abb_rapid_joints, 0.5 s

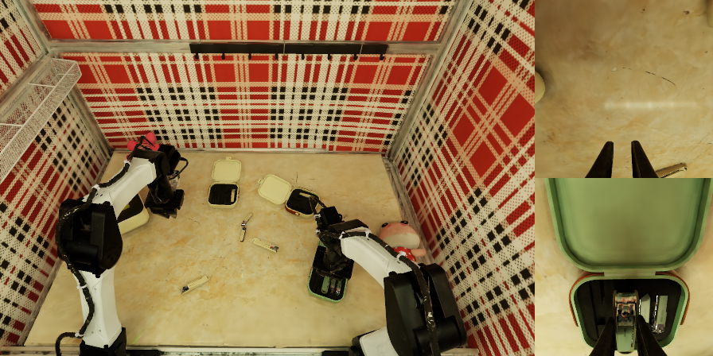R joints 15 84 48 -52 1 34, 226 -243 42, 3 -1 -100, -34 -94 0, 17. L joints -11 119 102 -73 0 -9, 394 236 90, -1 1 -100, -3 -100 -1, 15. Camera -121 -60 883, 64 0 -76, 0 -100 1
T_ROB_R: MoveAbsJ [15.4,84.2,47.8,-52.0,1.3,34.3], vmax, fine, tool0;
T_ROB_R: g_MoveTo 16.9;
T_ROB_L: MoveAbsJ [-11.4,119.4,102.2,-72.5,-0.2,-9.1], vmax, fine, tool0;
T_ROB_L: g_MoveTo 14.8;

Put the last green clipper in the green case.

T_ROB_R: MoveAbsJ [15.4,85.9,45.6,-47.8,1.1,34.1], vmax, fine, tool0;
T_ROB_R: g_MoveTo 0.0;
T_ROB_L: g_MoveTo 14.0;
